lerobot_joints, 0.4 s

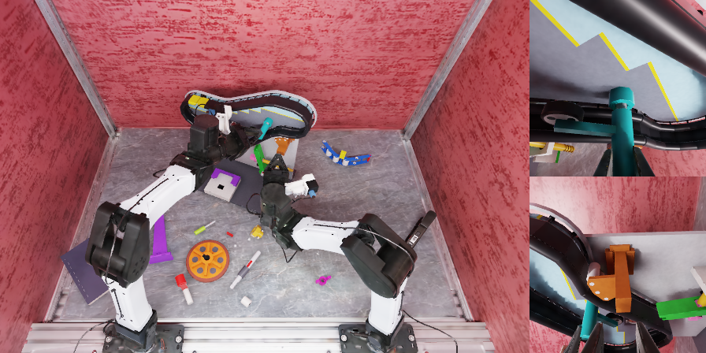R joints 48 108 59 47 54 92, 426 -42 232, 99 -11 0, 0 1 -100, 25. L joints -22 106 82 8 27 -59, 484 19 278, 61 -76 -23, -19 -42 89, 17. Camera -132 21 962, 57 -3 -82, -1 -100 3
{"right_j1.pos": 47.9, "right_j2.pos": 108.3, "right_j3.pos": 59.4, "right_j4.pos": 47.5, "right_j5.pos": 54.1, "right_j6.pos": 92.1, "right_grip.pos": 27, "left_j1.pos": -22.4, "left_j2.pos": 106.0, "left_j3.pos": 82.4, "left_j4.pos": 8.4, "left_j5.pos": 27.3, "left_j6.pos": -59.0, "left_grip.pos": 19}

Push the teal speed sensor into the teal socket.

{"right_j1.pos": 47.9, "right_j2.pos": 108.3, "right_j3.pos": 59.4, "right_j4.pos": 47.5, "right_j5.pos": 54.1, "right_j6.pos": 92.1, "right_grip.pos": 27, "left_j1.pos": -22.5, "left_j2.pos": 107.6, "left_j3.pos": 84.4, "left_j4.pos": 8.2, "left_j5.pos": 26.6, "left_j6.pos": -58.9, "left_grip.pos": 0}
